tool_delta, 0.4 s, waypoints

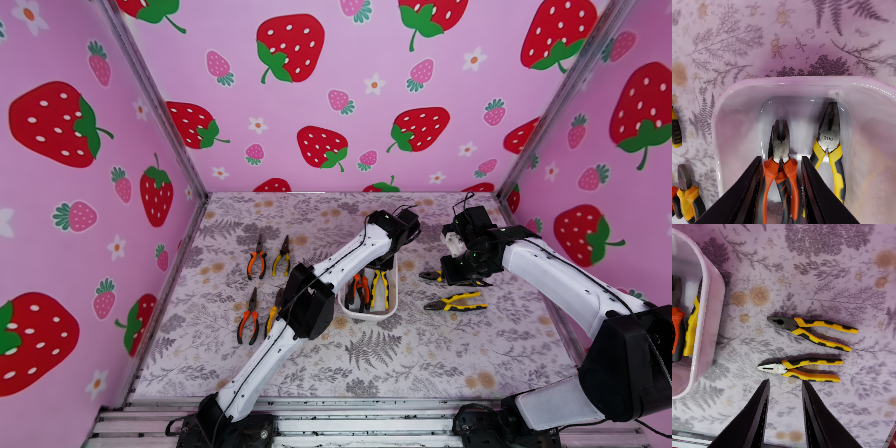R 300 676 379, -5 96 26, 99 0 17, 37. L 86 733 455, -20 94 28, 96 24 -11, 39. Camera 797, 0 77 64, 100 1 0

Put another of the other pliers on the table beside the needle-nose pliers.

R500500500500500500501 L494491513501500500501
